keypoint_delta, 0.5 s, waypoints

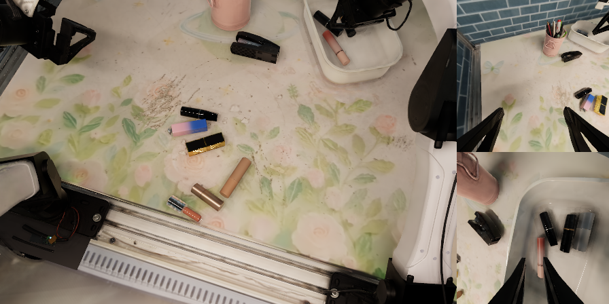R 229 612 563, -37 88 31, 89 23 40, 28. L -273 507 464, 48 63 61, 80 -1 -61, 92. Camera 694, 0 91 40, 100 0 0

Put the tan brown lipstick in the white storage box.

R383388380566529510582519450 L500500500501500499501500500
